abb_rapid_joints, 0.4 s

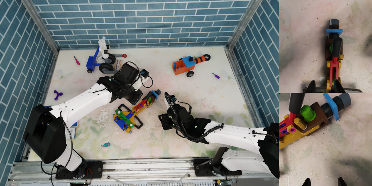R joints 49 74 25 2 11 33, 229 -84 53, 58 39 -72, 30 -92 -26, 37. L joints -39 93 70 -36 3 5, 310 43 134, 37 -36 -86, -71 -71 -1, 28. Camera -100 31 833, 51 0 -86, -2 -100 -1
T_ROB_R: MoveAbsJ [49.2,73.5,25.1,1.9,10.6,33.0], vmax, fine, tool0;
T_ROB_R: g_MoveTo 36.9;
T_ROB_L: MoveAbsJ [-38.8,92.5,69.7,-35.6,2.6,5.3], vmax, fine, tool0;
T_ROB_L: g_MoveTo 27.6;

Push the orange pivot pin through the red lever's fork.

T_ROB_R: MoveAbsJ [36.4,70.3,29.5,-16.1,5.0,15.3], vmax, fine, tool0;
T_ROB_R: g_MoveTo 37.3;
T_ROB_L: MoveAbsJ [-34.3,84.3,66.5,-46.1,1.8,4.6], vmax, fine, tool0;
T_ROB_L: g_MoveTo 27.7;
